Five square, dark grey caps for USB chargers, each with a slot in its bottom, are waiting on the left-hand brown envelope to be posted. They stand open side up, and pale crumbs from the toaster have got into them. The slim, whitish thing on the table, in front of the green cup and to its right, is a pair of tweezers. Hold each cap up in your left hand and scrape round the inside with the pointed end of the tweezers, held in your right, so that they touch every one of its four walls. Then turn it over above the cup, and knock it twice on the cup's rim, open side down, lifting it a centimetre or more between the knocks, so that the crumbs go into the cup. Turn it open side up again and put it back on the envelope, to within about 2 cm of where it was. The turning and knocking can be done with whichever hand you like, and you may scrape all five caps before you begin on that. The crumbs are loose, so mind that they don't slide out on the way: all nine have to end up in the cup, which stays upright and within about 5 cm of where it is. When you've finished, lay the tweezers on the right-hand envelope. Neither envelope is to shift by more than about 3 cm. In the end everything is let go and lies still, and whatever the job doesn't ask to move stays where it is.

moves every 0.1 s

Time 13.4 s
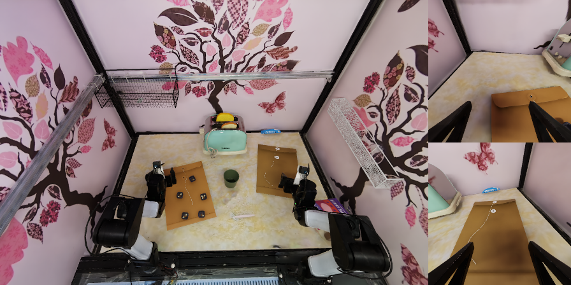C549 R599701367514537592598508482092 L434703377486534593599501515092

R496498497499496498500 L502498500500504500500
R492496494497492497500 L504495500500509500500
R485493489495486494491 L509492500500516501491
R479490485494481492491 L514488499501521502491
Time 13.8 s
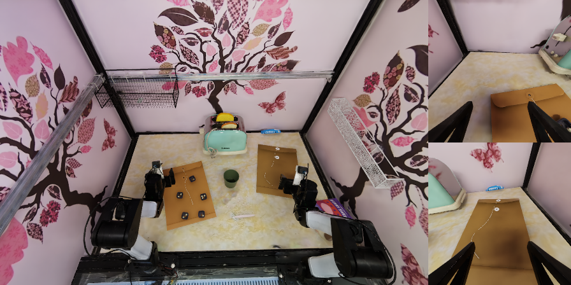C549 R596699365507539592599505490086 L434702377492534594600501508086

R476492482492478491489 L522487499501526502489
R474498479490477490494 L527488499501528502494
R472502478489476490491 L531490499501530502491
R471502478489475490494 L532489500502530502494
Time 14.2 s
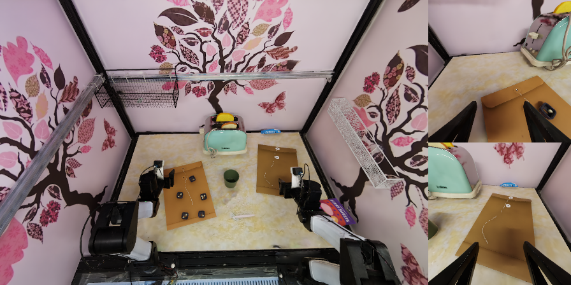C549 R589698359492546588599496511074 L440701376515535593599501484074

R469501478490475490491 L534488501503531502491
R468498479491474490494 L534489500503531502494
R468498478491474490491 L535493499502530502491
R466498478491473490494 L535499498501530502494
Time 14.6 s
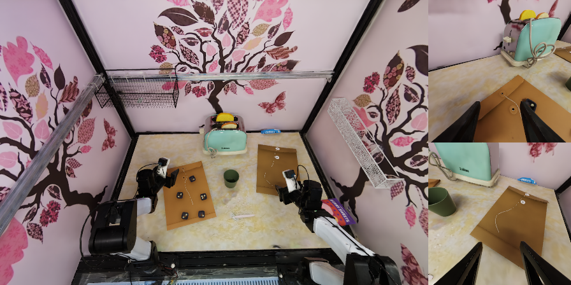C549 R581698353477555580593490534063 L449698377539533586591503458063

R466500476491474490491 L534505496500530502491
R466501475491474490493 L533507495500530502494
R467502475491474490491 L531508495501530502493
R468502475492474490494 L530508495501530501500
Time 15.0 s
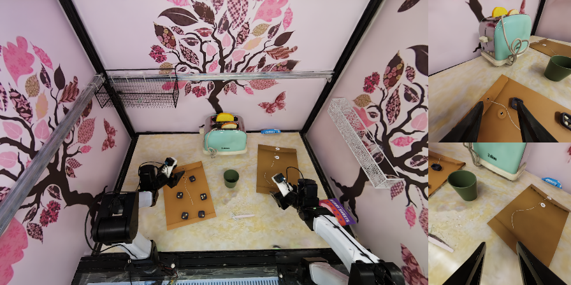C549 R572699347466564569583486554053 L457700377558534574578504438054

R470502475492474490491 L529511494501530501500
R470504474492474491494 L528513492501530501500
R471505475491475491491 L526516491501530501500
R472508475490475491494 L525519490501530500500
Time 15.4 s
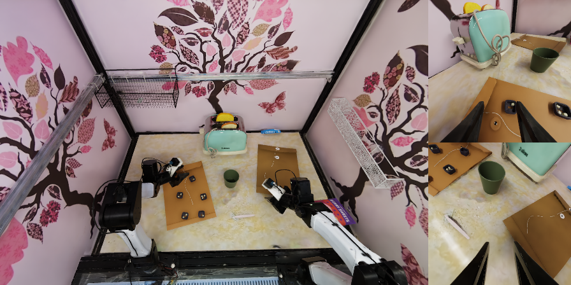C549 R563700341457572555566483574041 L463704377574535557559506420052

R473510475490475491495 L521520489500528500500
R475510475490475491500 L517520488500526499500
R476511476490475491500 L514517487500523499500
R477511476490475491500 L512514487499519498500
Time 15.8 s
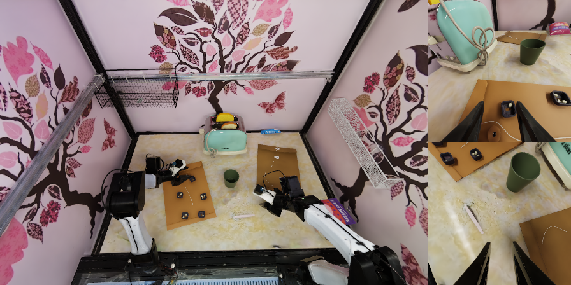C549 R555704335454581537545485588037 L467710378584536539539509408052

R478511477490475491500 L509509486498514498500
R480512477491475491500 L507505487498509497500
R487508483493482494500 L506501489498506497500
R490508484493483494500 L505500492498505496500
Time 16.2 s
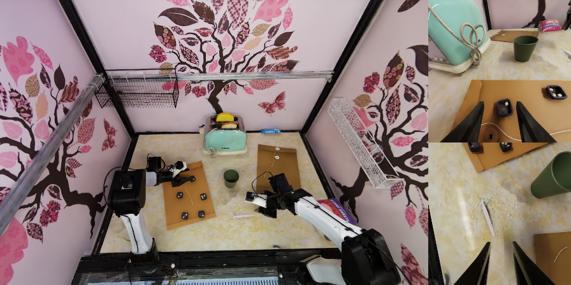C549 R549709329455588518520491597037 L468712376587537532531510405052

R491507486493484494500 L505500493498504496500
R489507487493484494500 L504500494498503496500
R491507487494485495500 L504500496498503497500
R495506488494487495500 L503500497498502498500
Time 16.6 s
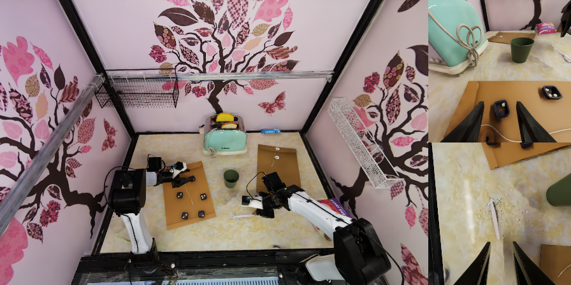C549 R546711327458590507506495600037 L469712375589535529529507404052

R496506489494488495500 L502500499
R496504491495490496500
R496505490495490496500
R497505490495490495500
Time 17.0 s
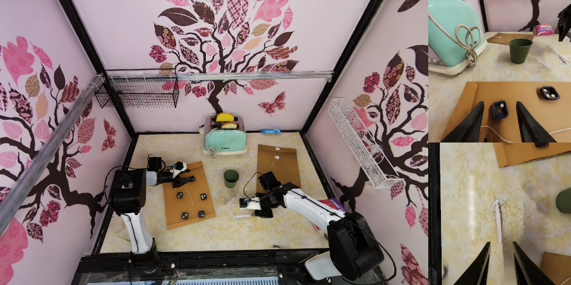C549 R544713326460592502497497600037 L470712374589535528528506404052

R498504492495492496500
R500502493496495497500
R501500493497497498500
R501499494497498498500
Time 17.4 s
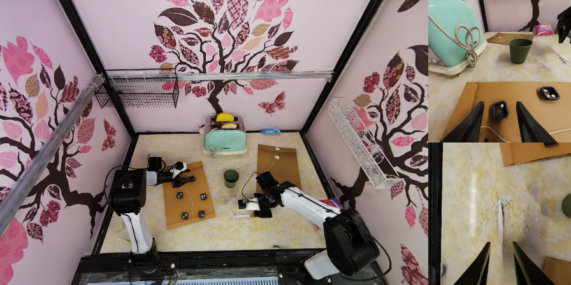C549 R544714325461592499493498600037 L470712374589535528528506404052

R501499494497498498500
R501499494497498498500
R500499495497498499500
R500500496
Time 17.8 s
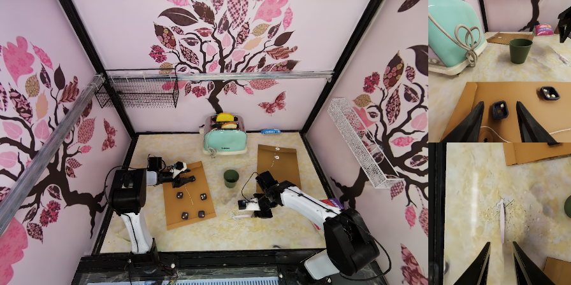C549 R544714324462593497491500600037 L470712374590535528528506404052

R500500497
hold
hold
hold
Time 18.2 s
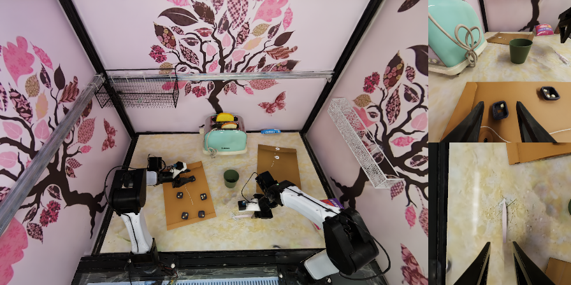C549 R544714324463593495491501600037 L470712374590535528528506404052

hold
R492502503500500500495 L500506504499499500508
R485505504500500500495 L500512507498498500508
R482515505 L500517507498498500505
R485522506 L499518505
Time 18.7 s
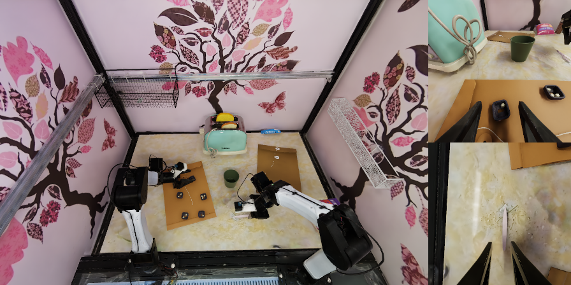C549 R540716323464593493488503599032 L470716375590535528528504404059

R490521508502502501500 L499513505499498501500
R495520506502503501500 L499513502498498501500
R498518504502502500500 L499514501497498501500
R499517501 L498515499497499501500
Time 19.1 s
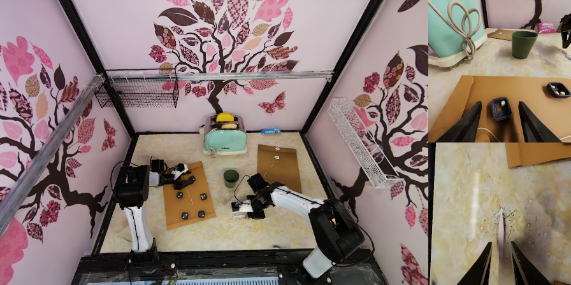C549 R538721325463593494488502599032 L470720375590535527529501404059

R500515500 L498514499497499501500
R501514500 L498508500
R502513500 L498504501
R503514500 L498501502
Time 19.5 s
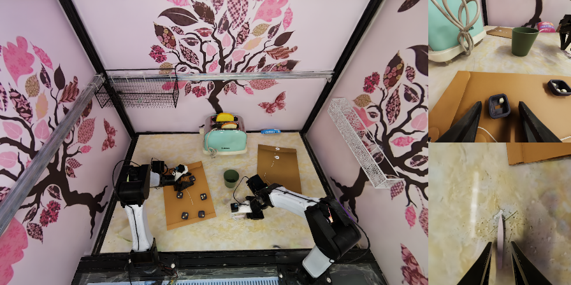C549 R537724325463593494488501599032 L470722375590535526529498404059

R503515499 L498501501
R504514498 L498501501
R504511498 L498502501
R503508499 L498502501
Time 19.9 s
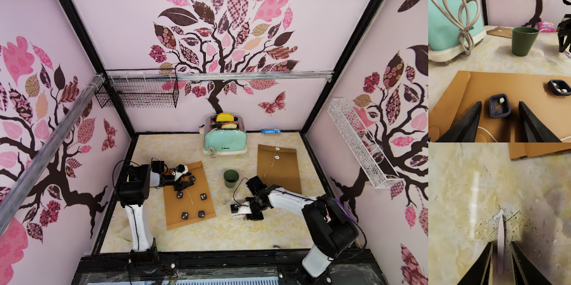C549 R537726325463593494488501599032 L470722375590536526529499404059

R503506499 L498501501
R503506498
R504506498
R504506498
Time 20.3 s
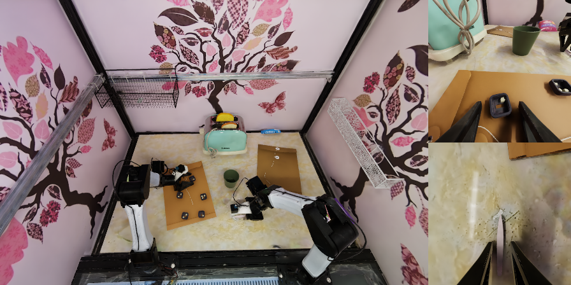C549 R537727326463593495488501599032 L470723375589536527529499404059

R503505498
R503505498
R503505498
R503505498
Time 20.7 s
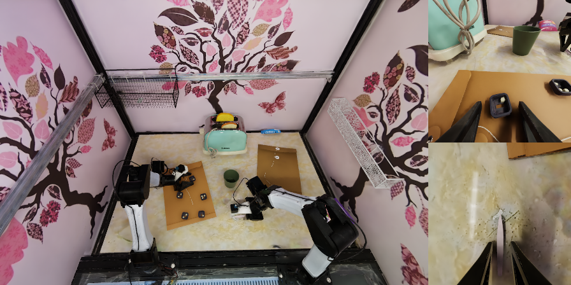C549 R537727326462593495489501599032 L470723375589536527529499404059

R503505498
R503505498
R503505498
R503505498
R503505498
R503505498
R503505498499501499468 L500500499500500500460
R503505498499501499468 L500500500500500500460
R504505498499501499488 L500500500500500500479
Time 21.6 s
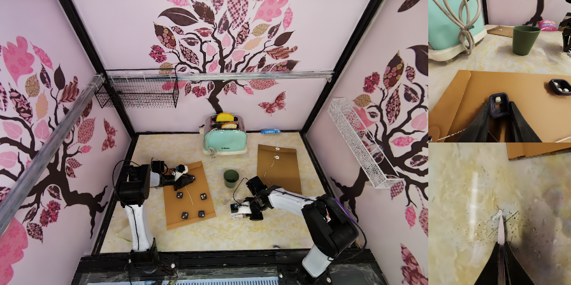C549 R537727326462592495489501599009 L470723375589536527529499404031

R504505498499500499492 L500500499500500500489
R504505498499500499492 L500500500500500500489
R504505498499500499493 L500500500500500500489
R504498498 L500496501501500500490
R504491498 L500491502502500500490
R504474499498501500493 L500482504505500500490
R503458502498502502492 L500473506508500501490
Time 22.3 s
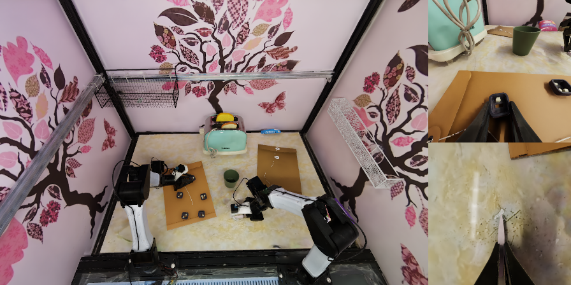C549 R537726325463593493490503599009 L470722375589536527529500404031

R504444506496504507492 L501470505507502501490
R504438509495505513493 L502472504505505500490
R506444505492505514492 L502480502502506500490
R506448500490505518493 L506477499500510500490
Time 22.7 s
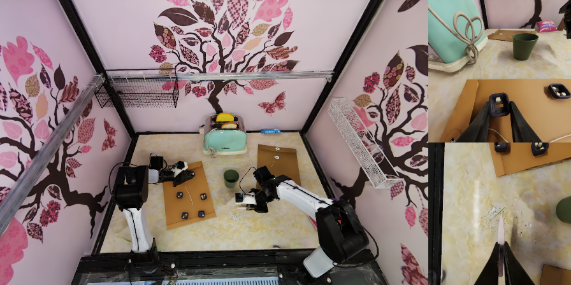C549 R540712329456589493497506600009 L470715378589537527526506404031

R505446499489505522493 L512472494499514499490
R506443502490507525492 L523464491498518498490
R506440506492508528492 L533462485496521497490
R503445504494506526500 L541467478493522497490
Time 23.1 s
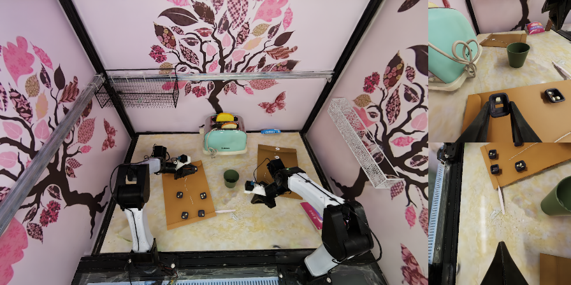C549 R544701333439578490506517598000 L476704380591538514510511401031

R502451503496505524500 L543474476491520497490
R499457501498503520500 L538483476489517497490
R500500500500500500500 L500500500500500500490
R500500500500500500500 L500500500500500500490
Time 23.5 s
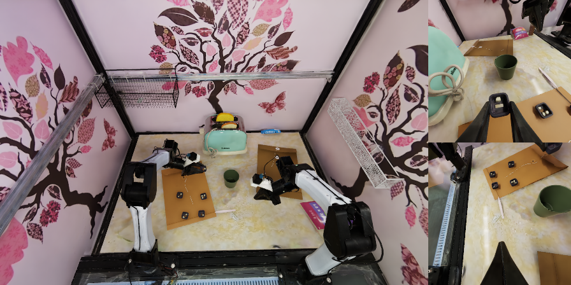C549 R546695334430571491508521597000 L485701376592539500496510401031

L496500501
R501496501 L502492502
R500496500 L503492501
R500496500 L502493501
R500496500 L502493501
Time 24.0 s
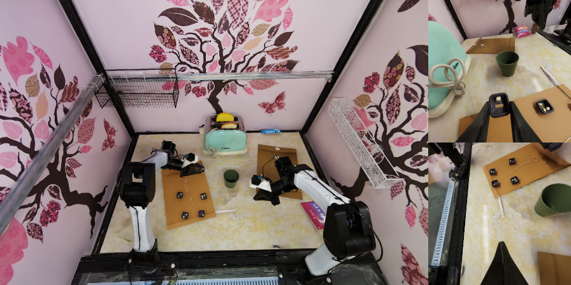C549 R546696334431571491508520598000 L484701377592539502498510401031

R490500500501500500514 L502493501
R479503499502498498507 L502494500
R467509498503497495509 L502496499
R461512498504496493500 L502497498
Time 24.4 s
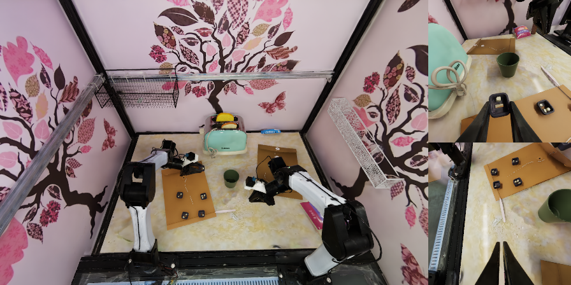C549 R539698332433573489505519598009 L484700377592539502498510401031

R464514501505498493500 L501497499
R466518504506499492510 L500497500
R466522505506499491510 L500498500
R468521505506499491506
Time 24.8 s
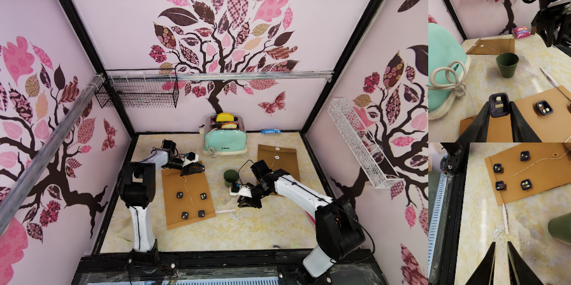C549 R527704330440579487500516599021 L484700377592539501497510400031

R469524507508498490511
R470525509510498490511
R471523511510497490506
R475522513511497491500
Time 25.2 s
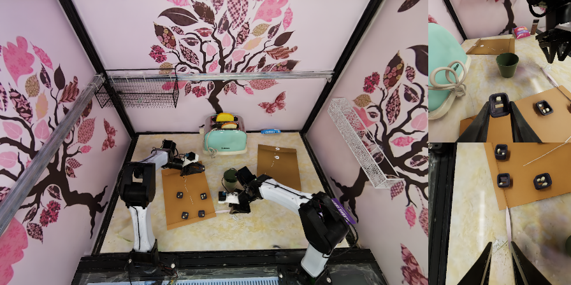C549 R519714328451586487496513599032 L484700377592539501497510400031

R481520515511497492500
R486518514511498493500
R489510513509499496500
R491506513508498497500
